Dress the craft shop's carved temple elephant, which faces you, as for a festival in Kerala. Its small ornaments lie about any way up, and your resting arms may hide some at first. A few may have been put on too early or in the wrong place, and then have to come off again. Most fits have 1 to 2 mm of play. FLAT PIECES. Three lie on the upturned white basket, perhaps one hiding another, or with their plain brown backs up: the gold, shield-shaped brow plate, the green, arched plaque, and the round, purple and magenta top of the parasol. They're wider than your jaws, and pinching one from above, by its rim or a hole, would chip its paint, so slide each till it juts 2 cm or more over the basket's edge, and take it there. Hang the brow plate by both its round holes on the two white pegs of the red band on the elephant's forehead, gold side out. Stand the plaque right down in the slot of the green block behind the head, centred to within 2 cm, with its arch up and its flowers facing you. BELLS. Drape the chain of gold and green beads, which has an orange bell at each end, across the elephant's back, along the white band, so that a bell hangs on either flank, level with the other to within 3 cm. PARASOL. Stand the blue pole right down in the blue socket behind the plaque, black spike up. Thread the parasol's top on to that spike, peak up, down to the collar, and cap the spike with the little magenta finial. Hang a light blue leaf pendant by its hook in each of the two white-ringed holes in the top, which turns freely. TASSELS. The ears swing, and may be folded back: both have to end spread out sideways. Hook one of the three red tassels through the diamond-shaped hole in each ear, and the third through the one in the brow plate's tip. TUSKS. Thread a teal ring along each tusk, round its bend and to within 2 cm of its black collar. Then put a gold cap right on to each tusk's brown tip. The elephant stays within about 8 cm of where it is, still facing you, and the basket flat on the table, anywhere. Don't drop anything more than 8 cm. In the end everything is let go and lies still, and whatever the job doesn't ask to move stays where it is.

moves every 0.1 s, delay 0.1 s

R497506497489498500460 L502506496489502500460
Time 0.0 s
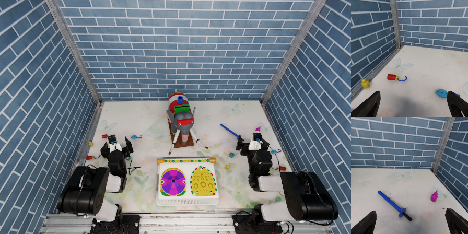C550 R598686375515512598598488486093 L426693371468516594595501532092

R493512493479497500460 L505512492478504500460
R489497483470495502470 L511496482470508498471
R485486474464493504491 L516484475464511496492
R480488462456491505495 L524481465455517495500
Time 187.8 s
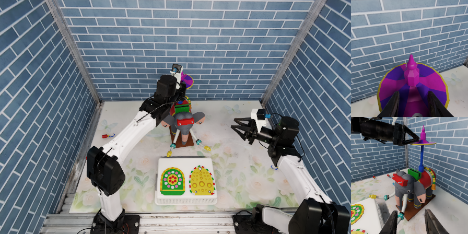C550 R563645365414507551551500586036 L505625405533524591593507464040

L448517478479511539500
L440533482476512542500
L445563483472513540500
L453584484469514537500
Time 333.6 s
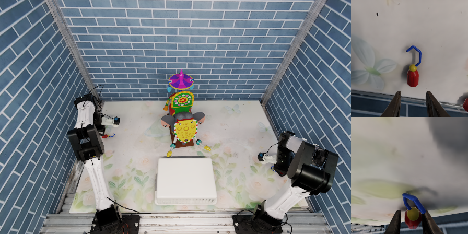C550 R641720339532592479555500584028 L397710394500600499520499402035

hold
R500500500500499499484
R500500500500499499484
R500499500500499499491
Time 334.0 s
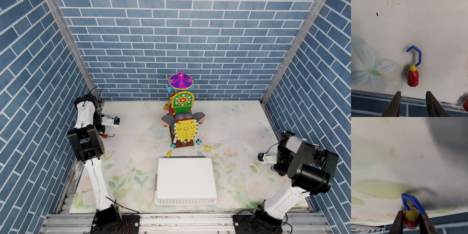C550 R641720339533592479555500584019 L397710394500600499520499402035

R500499500500500500493
R500499500500500500493
R500499501500500500493
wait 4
R498482501
R497465501501500501490
R492462512511504507490
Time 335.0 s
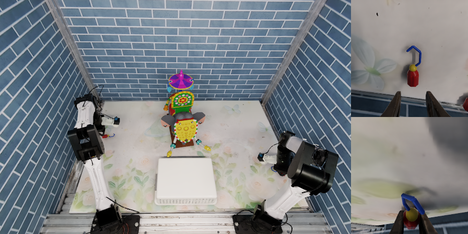C550 R641719339532592477555501584019 L397710394500600499520499402035

R487465525521508512504
R476474541532511521500
R469481554539513528490
R460482561544512534490
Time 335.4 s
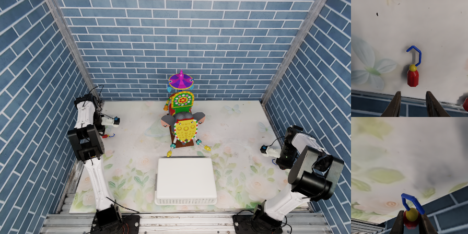C550 R637711347518598496563491577019 L397710394500600499520499402035

R455478567548512538504
R454472569549508540500
R453468570550504542490
R454470570549498543490
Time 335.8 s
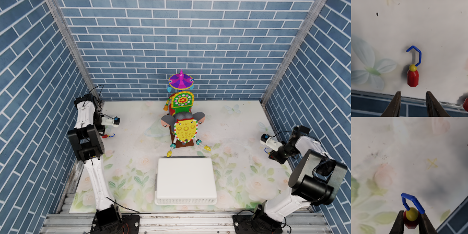C550 R625708362486593535576487564019 L397710394500600499520499402035

R455472568548493543504
R451480563544486542500
R447488557539480541500
R457494549533480533490
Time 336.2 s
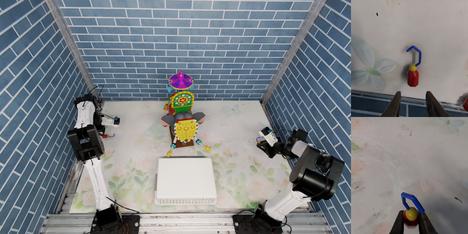C550 R613708379453562563577494564019 L397710394500600499520499402035

R467494544529480526490
R480504526520487517504
R489513513512493510500
R492510504507496506500
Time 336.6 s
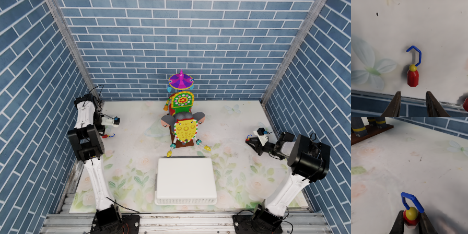C550 R606715387435542564570499571019 L397710394500600499520499402035

R492508500505496505490
R496501501504497503490
R499499502503498502504
hold
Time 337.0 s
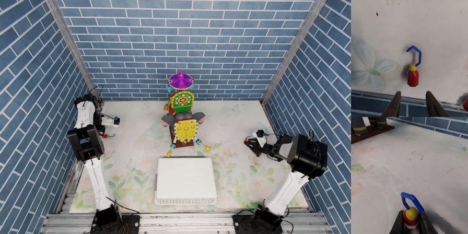C550 R605717387434540564570499572019 L397710394500600499520499402035

hold
R499500501502499502490
R498499501502499502490
R498499501502499502504
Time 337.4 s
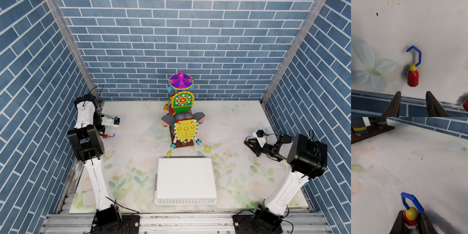C550 R605717387434539564569499572019 L397710394500600499520499402035

R499499501
hold
R500500500500500500490
R499500500500500500504
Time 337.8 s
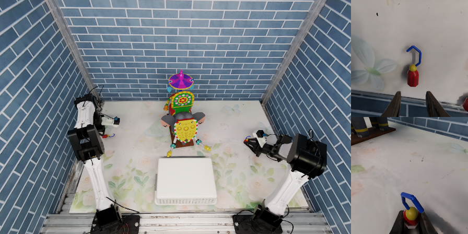C550 R605717387433538564569498573019 L397710394500600499520499402035

R500500500
R501499500500500500517
R501500500500500500516
R501499500500500500512
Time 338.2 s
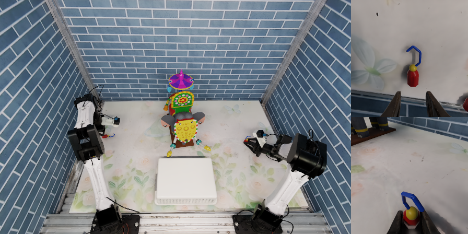C550 R605717387433538564569499572034 L397710394500600499520499402035

hold
R513488494503500499500
R524478487504500498500
R536475489505508496500
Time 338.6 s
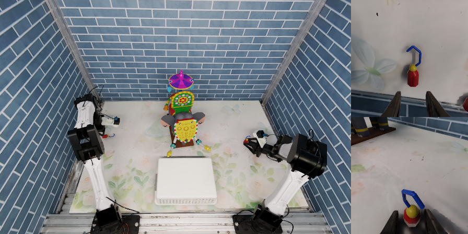C550 R608717386434538564570500572034 L397710394500600499520499402035

R540472493506516494500
R524463499510528496500
R513458505514539499500
R509457502516552502500
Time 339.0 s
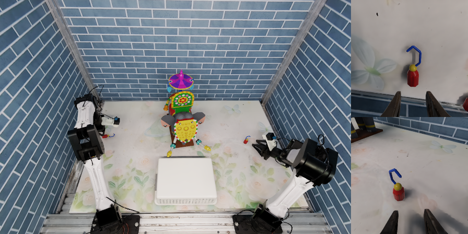C550 R615713380449538577583498556034 L397710394500600499520499402035

R515453502519564503500
R516464494517573504500
R517474487515579505500
R515477488515576503500
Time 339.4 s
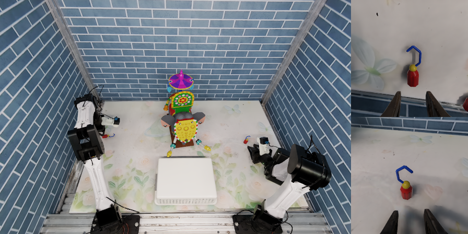C550 R608716376488541590599500514034 L397710394500600499520499402035

R516479489515574500500
R508484491512565500500
R500490491510557502500
R492482488511548505500
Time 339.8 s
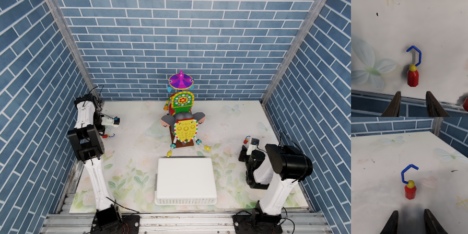C550 R602715377529537588595498470034 L397710394500600499520499402035

R488474486512539508500
R501480487506533502500
R510486494501528496500
R522496504501526493500
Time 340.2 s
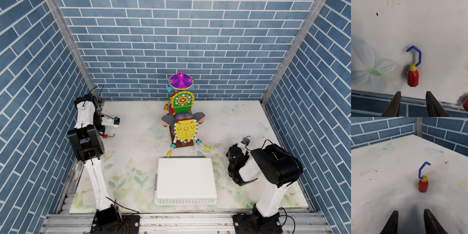C550 R594711377549534580584504446034 L397710394500600499520499402035

R527502506503523492500
R525508503502518493500
R520505501503514495500
R514493501506510497500
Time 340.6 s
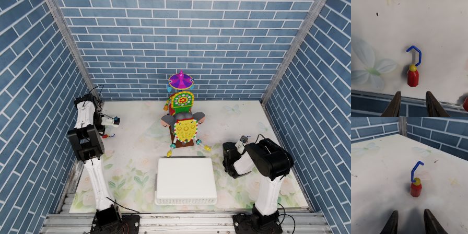C550 R599716379562534571576496435034 L397710394500600499520499402035

R510488501507508498500
R508487500507507499500
R508487500507506499500
R507488500507506499500
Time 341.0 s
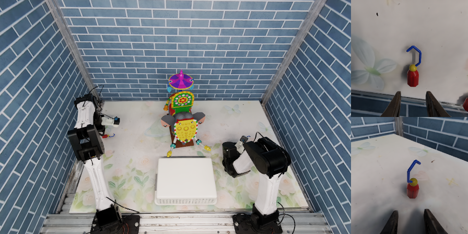C550 R600716380564533570575496434034 L397710394500600499520499402035

R507488500506506499500
R506490499505505499500
R504493500504503499500
R503495500503502500500
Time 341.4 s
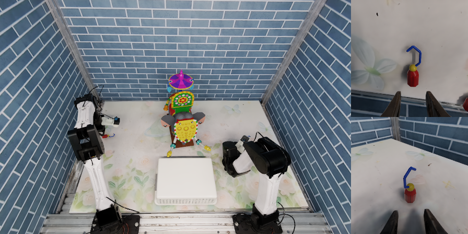C550 R601714380567529568572498430034 L397710394500600499520499402035

R501498500
hold
hold
hold
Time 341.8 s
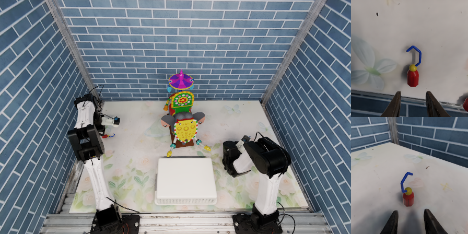C550 R602713380568527568571500429034 L397710394500600499520499402035

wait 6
R502504511499495500500
R504506522499491500500
R508507524499492500500
R509505524500494499500
R506501518501496499500
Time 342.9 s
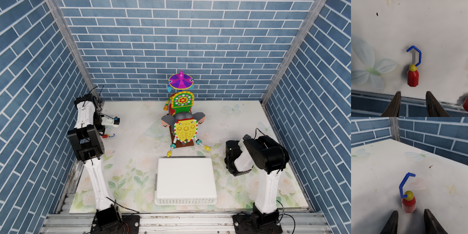C550 R605716384566529570573499432035 L397710394500600499520499402035

R506501514
R505500506500499499500
R504499502500501499500
R502500501
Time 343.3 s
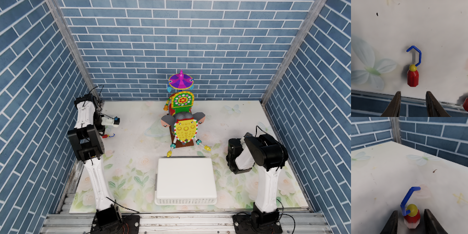C550 R607716387566528570573500432035 L397710394500600499520499402035

hold
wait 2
R501500500499500499477
R501500500499500499477
R501500500499500499487
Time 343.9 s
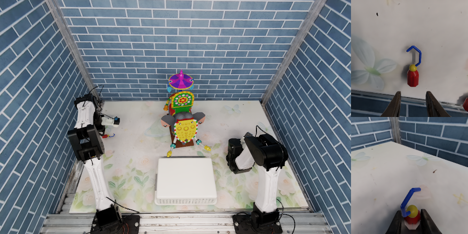C550 R607716387566528570573500432019 L397710394500600499520499402035

R501500500499500499493
R501500500499500499493
R501500500500500500493
hold
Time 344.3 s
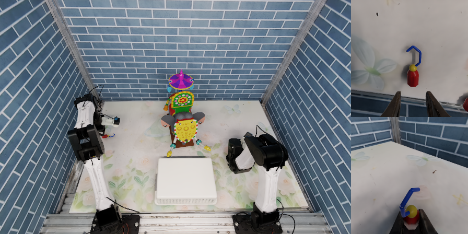C550 R608716387566528570573499432019 L397710394500600499520499402035

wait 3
R499493496496498499490
R498485492492497499490
R487478497490487500504
R477472504492478501500
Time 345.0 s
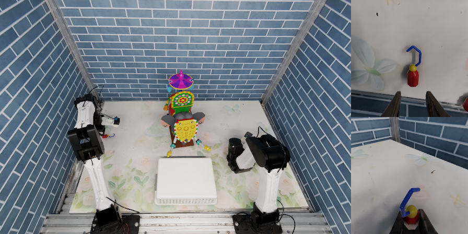C550 R607713386565531570574495433019 L397710394500600499520499402035

R461475507491464501500
R449481505489453499490
R439478499490445495490
R432472496494440493504
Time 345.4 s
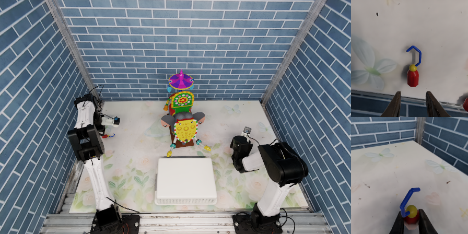C550 R597705388536537585593492464019 L397710394500600499520499402035

R427467494499439490500
R425465492503439488500
R416465490508438487500
R409465488511438487490
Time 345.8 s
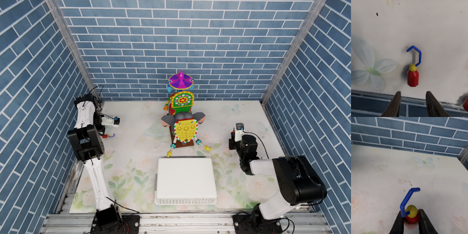C550 R578695388490536593597482517019 L397710394500600499520499402035

R408475491510442490490
R411484493510446492490
R424497497506457494490
R438508498502468496490
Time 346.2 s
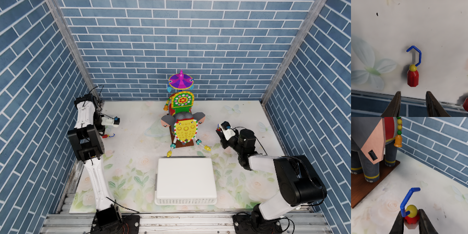C550 R554691389449532580575471559019 L397710394500600499520499402035

R453507499501478498490
R463502501501484500490
R473499501501489500490
R479497500501491501490
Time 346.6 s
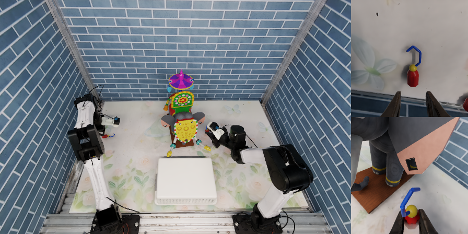C550 R543695391438534571564470571019 L397710394500600499520499402035

R485495498501493501490
R488495497501494502490
R490495496501495502490
R490495496501495502490
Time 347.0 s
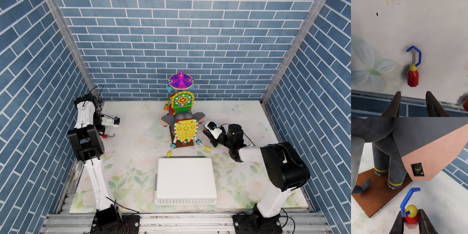C550 R542696391437535569563470572019 L397710394500600499520499402035

R491494496501496502490
R491493496502496502490
R492493497502496501490
R495494499502497501490
